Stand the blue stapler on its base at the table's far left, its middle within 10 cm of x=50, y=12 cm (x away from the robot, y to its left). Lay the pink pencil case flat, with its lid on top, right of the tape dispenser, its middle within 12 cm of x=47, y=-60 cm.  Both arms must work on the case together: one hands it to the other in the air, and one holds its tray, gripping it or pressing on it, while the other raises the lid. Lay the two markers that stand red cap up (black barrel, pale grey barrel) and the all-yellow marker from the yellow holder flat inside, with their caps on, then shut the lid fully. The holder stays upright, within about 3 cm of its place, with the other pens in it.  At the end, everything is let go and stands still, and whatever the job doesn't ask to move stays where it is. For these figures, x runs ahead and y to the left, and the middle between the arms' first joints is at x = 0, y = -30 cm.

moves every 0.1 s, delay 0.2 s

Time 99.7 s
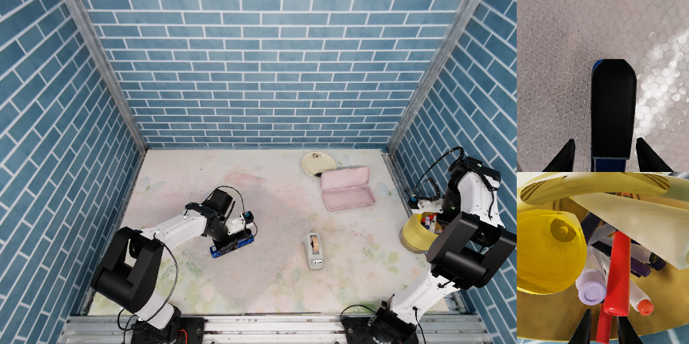C551 R648686347530595488555493583023 L477713349529595514545500410057

hold
hold
R500500500500500500491 L500500500500500500491
R500500500500500500491 L500500499500500500491
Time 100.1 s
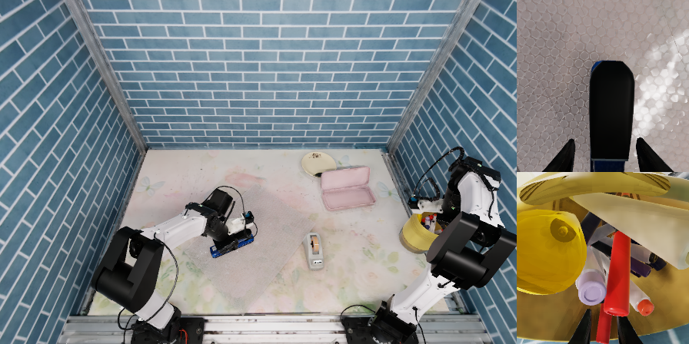C551 R648686347530595488555493583023 L478713349530594514544499410057

R500500500500500500487 L500500500500500500482
R500500500500500500489 L500500500500500500482
R499500499500500500490 L500500500500500500482
R496501495498500502491 L500500500500500500482
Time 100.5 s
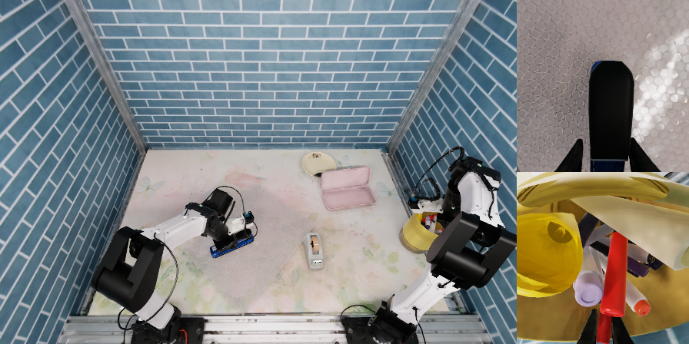C551 R649686348531595489555491583012 L478713349530594514544499410038

R496501495498500502495 L500500500500500500482
R496501495498500502495 L499500501501499501484
R496501495498500502495 L499500501501499501491
R496501495 L499500501501499501491
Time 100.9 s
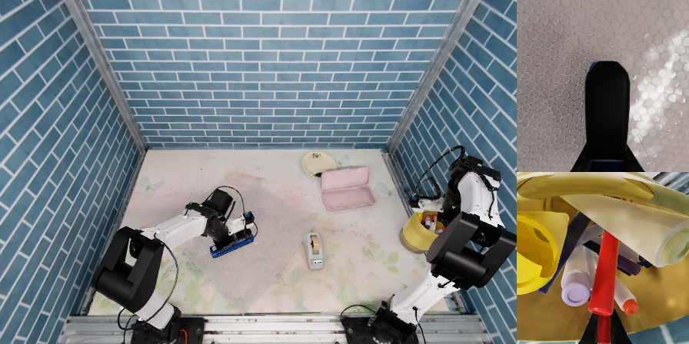C551 R649686349532594490555490583011 L478713349530594513544499410024

R496501495 L499500501501499501491
R496501495
R496501495
R496501496
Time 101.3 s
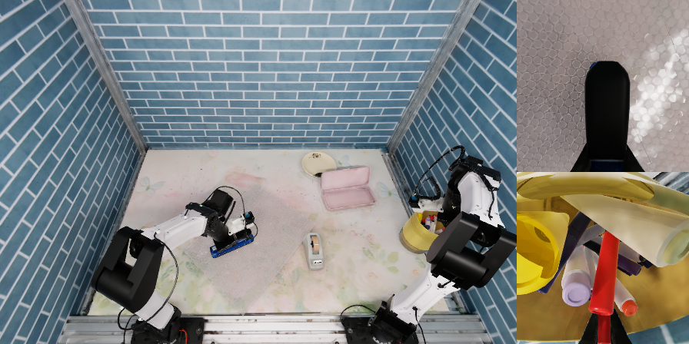C551 R649686349532594490555490583011 L478713349530594513544499410024

R497501497
R498501498
hold
hold
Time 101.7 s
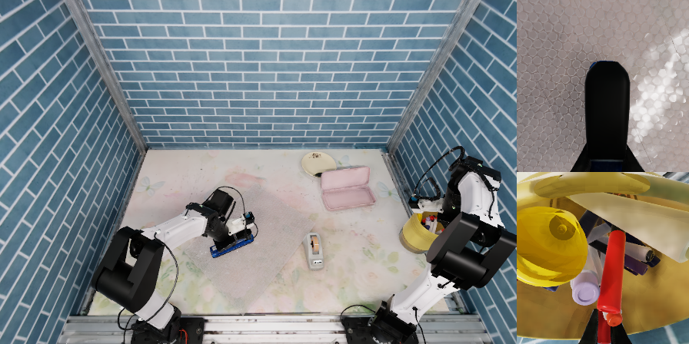C551 R649686348531595489555492583011 L478713349530594514544499410024

R500494499 L499499502500495500490
R500487499 L500500503500491500490
R501477498501500499490 L500500504500487500490
R504468500503500497490 L499500504500485500490
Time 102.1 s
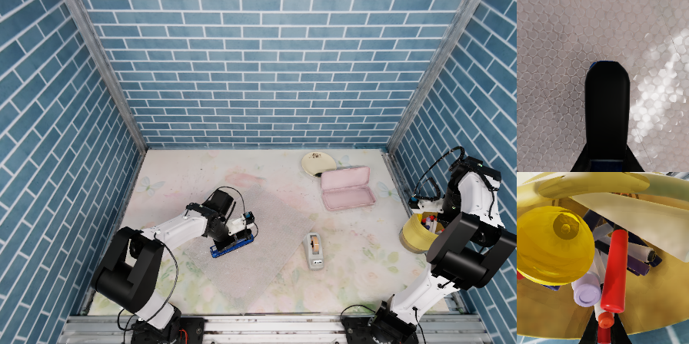C551 R648686347529595488555494583011 L478713349530594514545499411024

R510458503507500494490 L498501505499484500490
R513452503509500492490 L498501505499483500490
R513448501510500491490 L498501505499483500490
R512445500512499490490 L498501505499483500490
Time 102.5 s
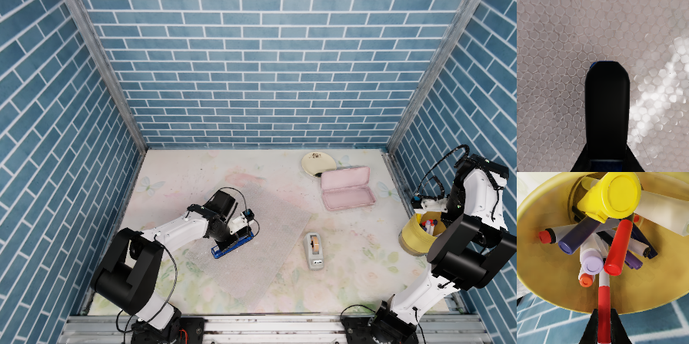C551 R646681344526595484556499583011 L479713350528594518554500416024

R510444497514499489490 L497501505499483500490
R510443495515499488490 L496501505499482500490
R509445494516499486490 L496501504499483500490
R510450496516499486490 L496501503499484500490
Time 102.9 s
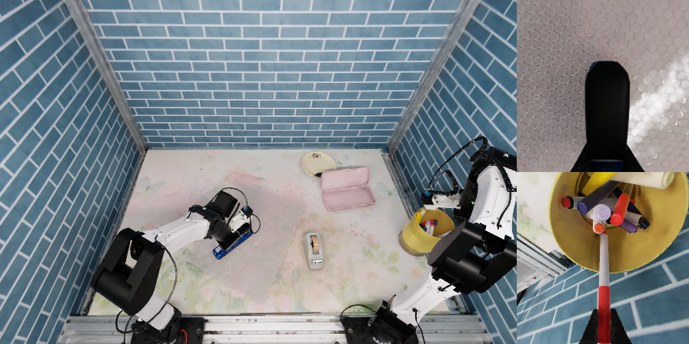C551 R647668340527596488556495582011 L479713351525594522567500426024

R510458499514499487490 L497501503499487500490
R511462501513499487490 L497501502499489500490
R511466502513500487490 L497501502499490500490
R511468502512500487490 L498501501499492501490
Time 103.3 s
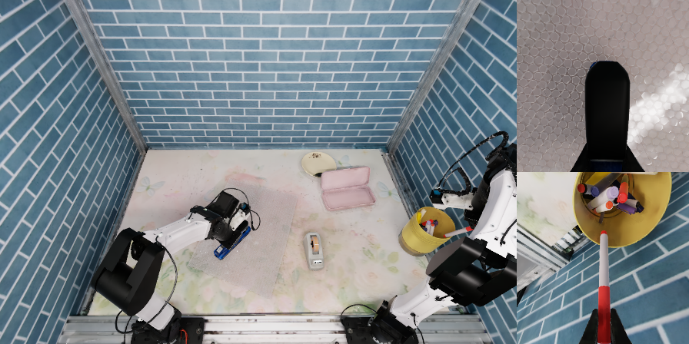C551 R646658335530595495556486582011 L478713352522594525576500435024

R511468502512500487490 L498501501499493501490
R512471503511500487491 L498501501499494500490
R512472504511500488490 L498501501499495500490
R513474506511500488491 L498501501499496500490
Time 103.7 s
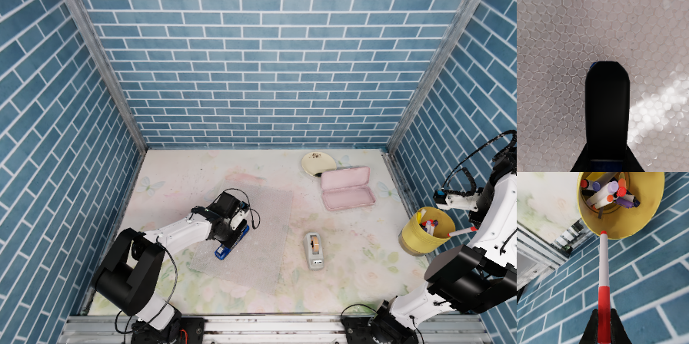C551 R645654332533595499555482581011 L478713353520594527581500441024

R513476509510500488490 L498501502499493500490
R513478511510500488490 L498501503499489501490
R514479512510500489490 L497501503499486501490
R514479512510500489490 L497501504499485501490
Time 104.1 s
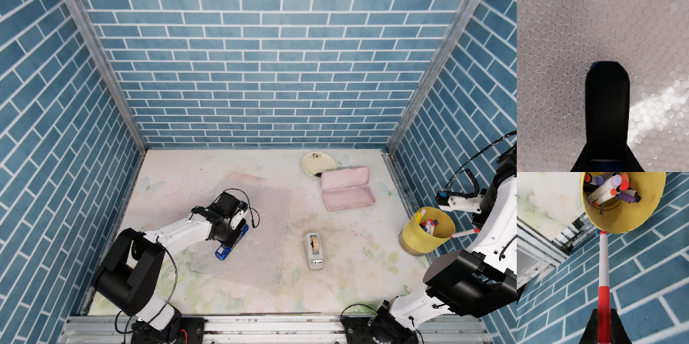C551 R645653330534594500555480581011 L478713353519594528583500445024

R514479512510500489490 L497501505499484500490
R513480511509501489490 L496501506499483500490
R512484511508501491490 L497501505499487501490
R511490510506501493490 L498501504499492501490
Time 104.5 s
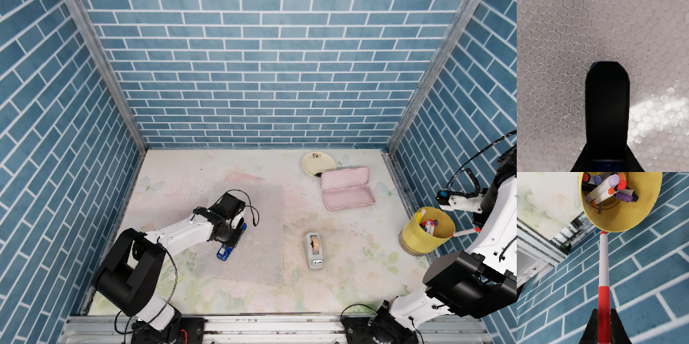C551 R645651331536593502554477581011 L477713354515594530590500456024

R509495508503501495490 L499501504499495501490
R506498505502501497490 L499501503499497501490
R503500503 L499501503
R502501501 L500501503
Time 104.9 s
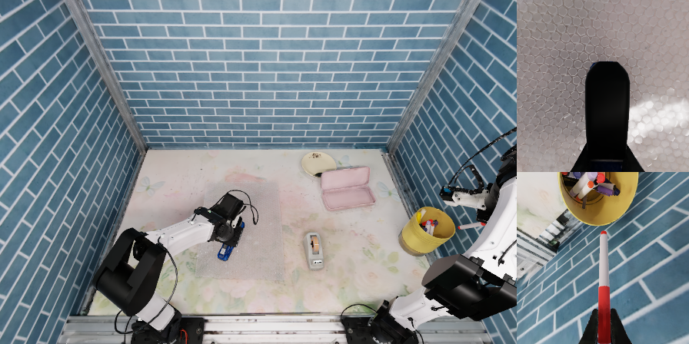C551 R647648333542591507553469579011 L477713354513594531593500463024

L500501503
R499502499 L499501502
R499502500
R499502500
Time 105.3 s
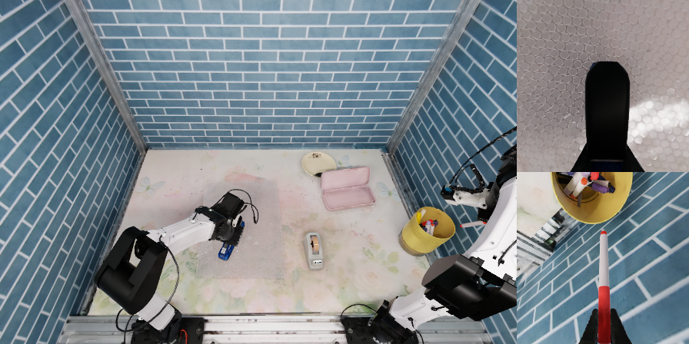C551 R648647333543590508552468579011 L477713355512594531593500464024

R499502499
R499502499
R499502499
R499502499
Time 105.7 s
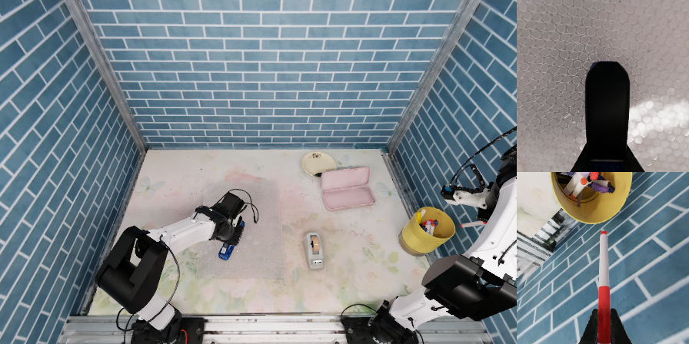C551 R648647333543590508553467578011 L477713355512594531593500464024

R499502499
R487502507504506502506 L498500499500500500506
R474503515508512502500 L496500498
R463503521512516503500 L495500497
R459501521514520503500 L494500496
R461499518516524502500 L495500496
R462499517516526502500 L495500496
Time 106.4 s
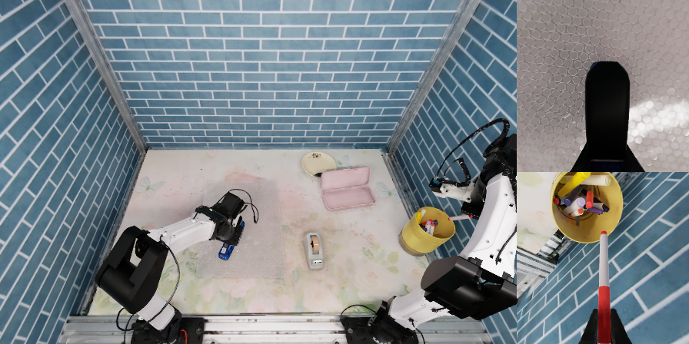C551 R641649339542590511559464572011 L477713355512594531593500464025

R463503518516527502500 L495488496
R465504519517528502500 L495476496
R468508519517529502500 L494464496
R470510521518529502500 L495453498
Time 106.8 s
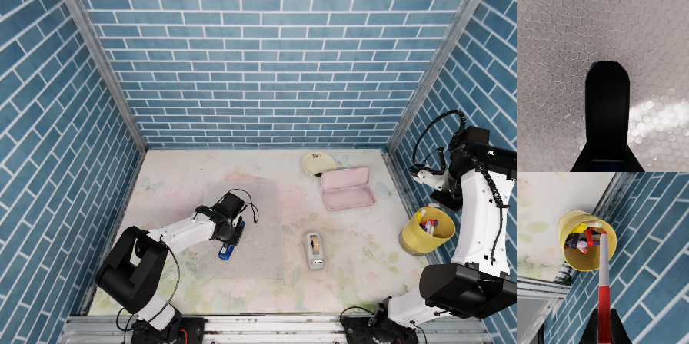C551 R629649346543589516571456556011 L477713355512594531593500464025

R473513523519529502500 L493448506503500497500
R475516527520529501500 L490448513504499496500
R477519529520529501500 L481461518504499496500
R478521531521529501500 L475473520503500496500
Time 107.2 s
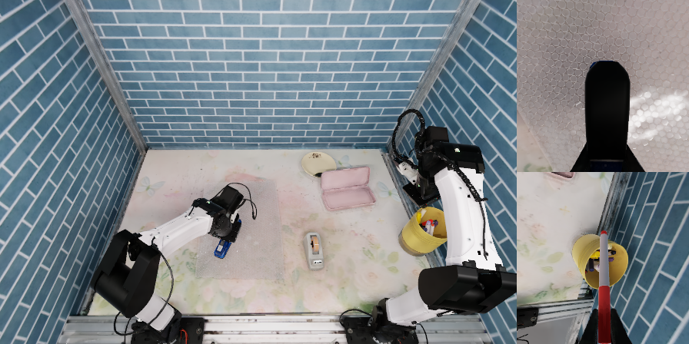C551 R616653353544588518583452528011 L474705354508596527594502465025

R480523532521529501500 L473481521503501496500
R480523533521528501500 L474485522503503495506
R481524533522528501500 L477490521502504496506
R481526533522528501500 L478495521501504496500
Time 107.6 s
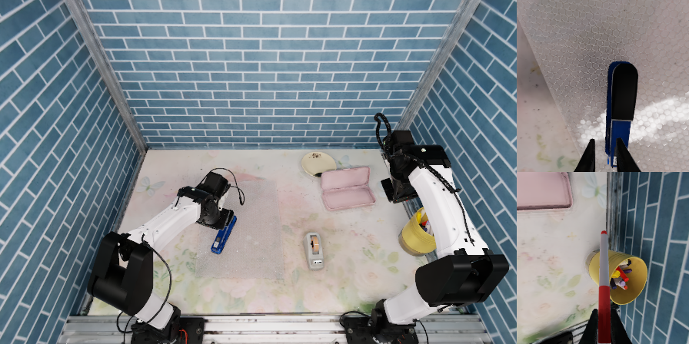C551 R607661361548585521587451500011 L464699362506595530595504470020

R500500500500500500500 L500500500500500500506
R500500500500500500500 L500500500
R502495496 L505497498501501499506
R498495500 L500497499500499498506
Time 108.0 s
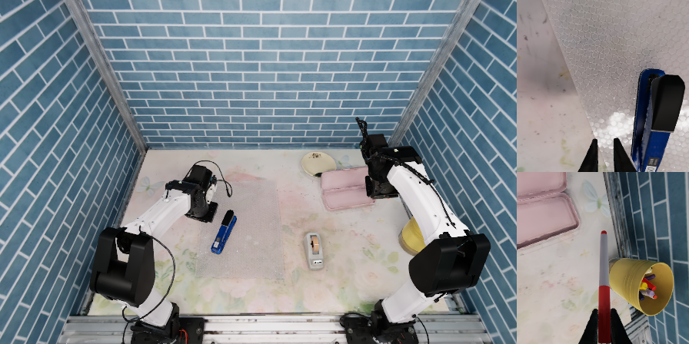C551 R602668367550584521586453481011 L456700367504596529596505471015

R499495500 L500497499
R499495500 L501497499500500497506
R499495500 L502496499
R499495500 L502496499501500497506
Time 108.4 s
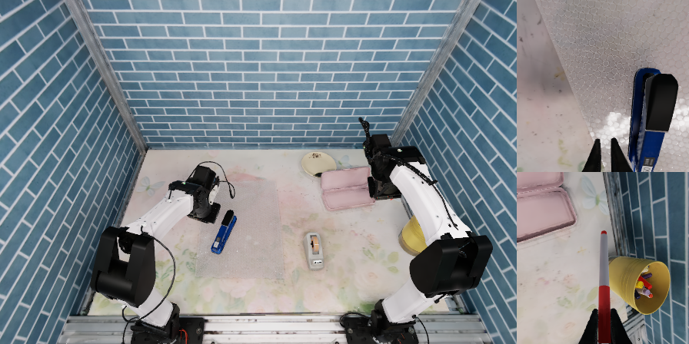C551 R603668366550584520586453482011 L457700366503596529595506471010

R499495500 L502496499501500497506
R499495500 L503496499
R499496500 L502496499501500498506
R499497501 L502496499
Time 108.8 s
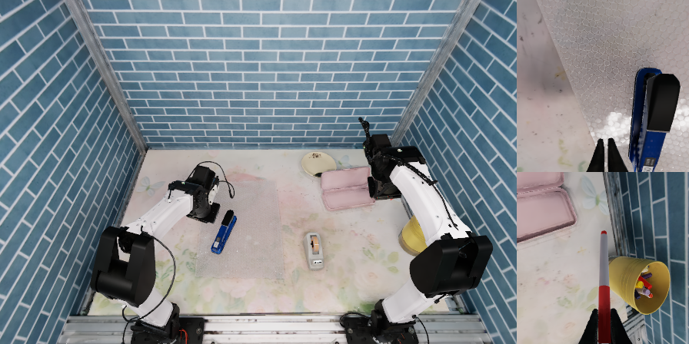C551 R603668366550584520586453482011 L456700366503596529596506471005

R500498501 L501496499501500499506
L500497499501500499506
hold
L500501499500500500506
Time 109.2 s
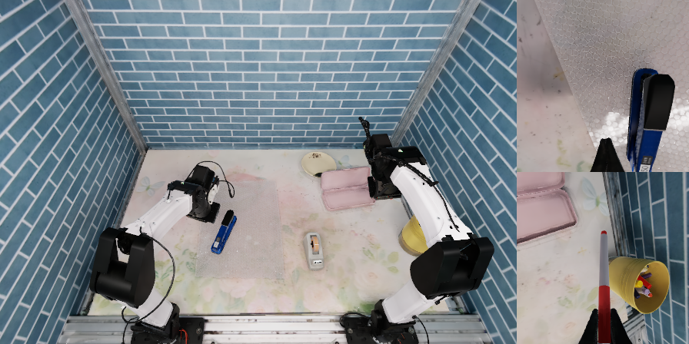C551 R602667366550584521586453482011 L457700366505595529596504471001

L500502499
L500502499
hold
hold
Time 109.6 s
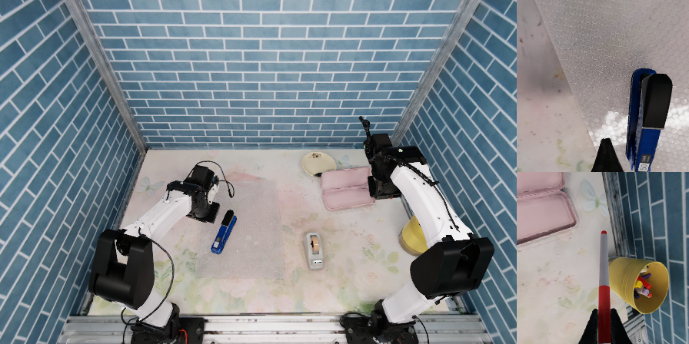C551 R602666366550584522587453482011 L457699366505595530596504471000

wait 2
R494508508504506500500 L501498499500500500540
R488516515509512501500 L503495497500500500540
R483524522512517501500 L505492495500500500540
R483532527513520501500 L505490494500500500531
R484536527514522500500 L506489494500500501522
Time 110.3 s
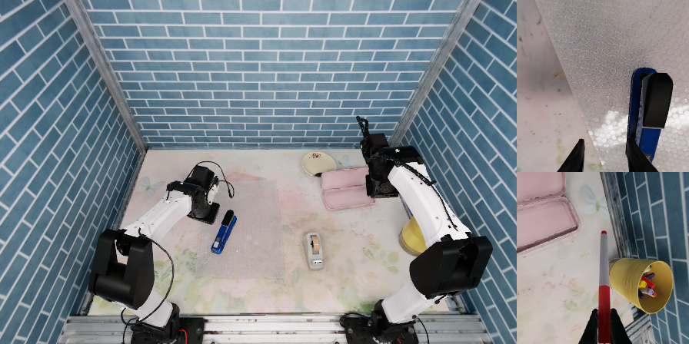C551 R600667368550583524586455475011 L457699366505595529596503471044

R485535526515524500500 L506489494500500501507
R485534524516524500500 L507489494
R485532525516524500500 L506487495
R486531525516524500500 L507487496502499500500
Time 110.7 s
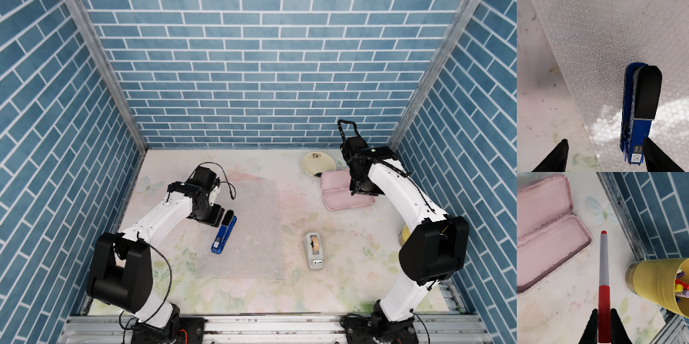C551 R593675376554581525580461454011 L459698363506596528596503471070

R485529526517524500500 L506488496
R485527527518524500500 L507489495
R485526526518524500500 L507491494502500500500
R485527525517524500500 L507493493
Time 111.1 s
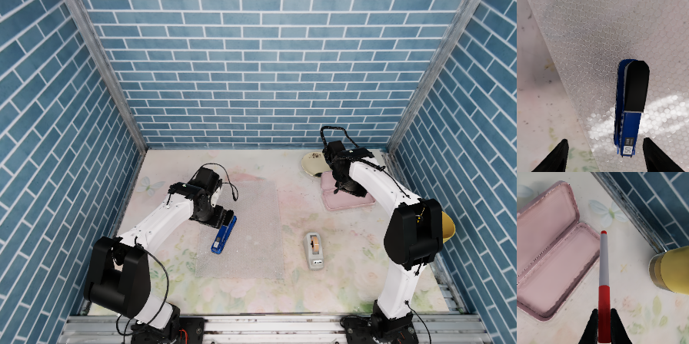C551 R588684382557578524569469435011 L461696361506596528596503471070

R486529523516524499500 L506495492501500500500
R487530521515523499500 L505499491
R488531518514523498500 L505501490499500500500
R491534513511520498500 L505501490
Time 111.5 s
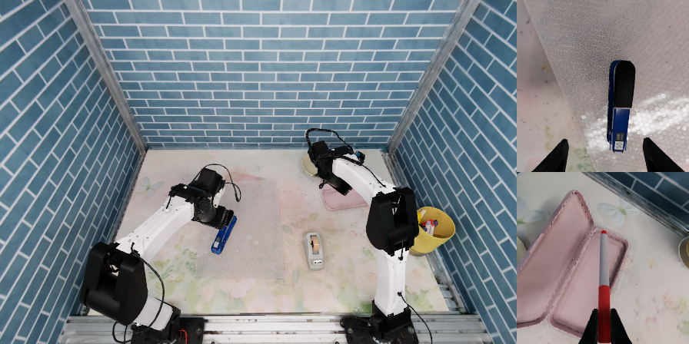C551 R581692393561575525551486415011 L464694359508595531595502470070

R494536509509517497500 L506500491
R499529502504512496500 L504499493
R502528498502508496500 L504499493500499500500
R504525497500504496500 L502500493
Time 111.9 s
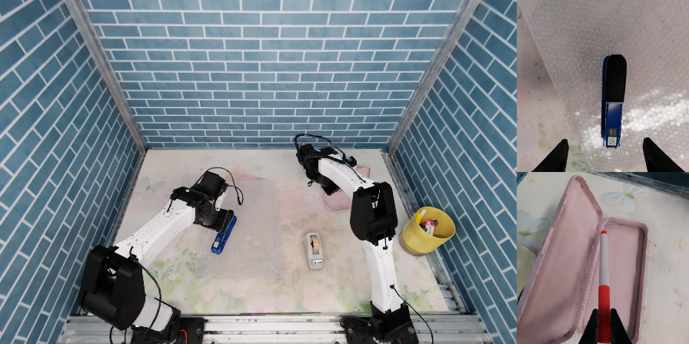C551 R576701400564573523535499406011 L466694357509595530595501469070

R504526496499502496500 L503500493
R505525494497501495500 L502500496
R504526494496501495500 L501500496501500501500
R504526494495500495500 L501500496
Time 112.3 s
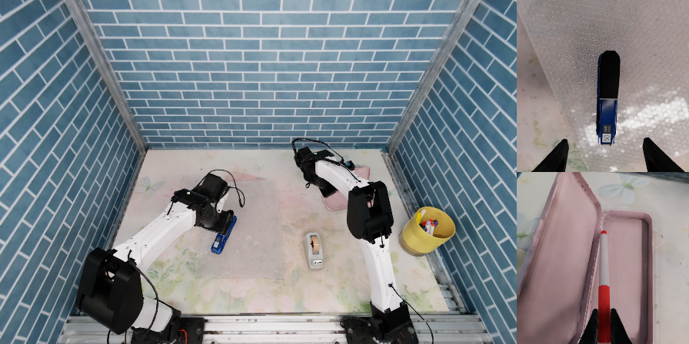C551 R576705400565573523530504405011 L467694355510595530595500470070

R504527493495500495500 L502499497
R504526492495500495500 L502498499
R503526492495500495500 L501499499
R503526492495499495500 L501499499
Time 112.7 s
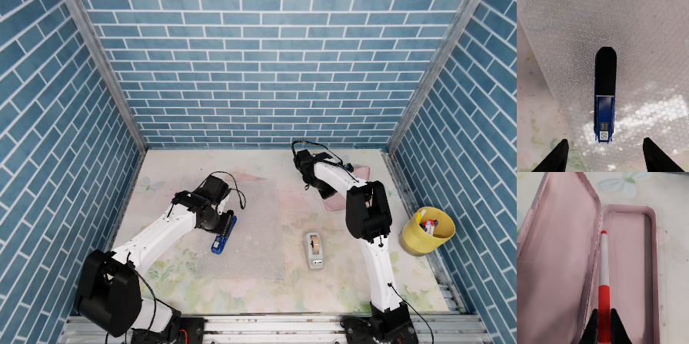C551 R576708401565573523529505404011 L468694353510595530595500470070

R503525491494499495500 L501500498
R504523491494499496500
R504522491494500497500
R504522491493500497500
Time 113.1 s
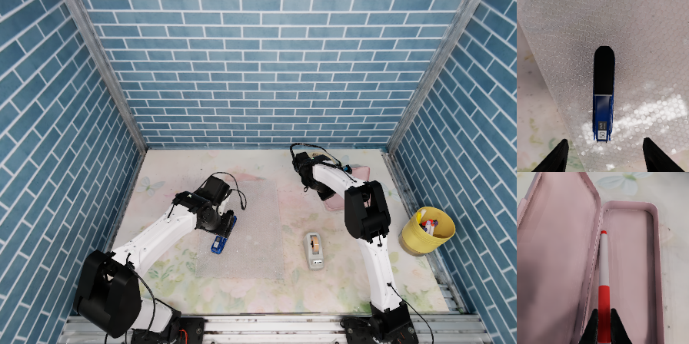C551 R575710401566571524529505405011 L468694353510595530595500470070

R503522491493500497500
R503522491493500497500
R503520491493500498500
R501516491494500500500
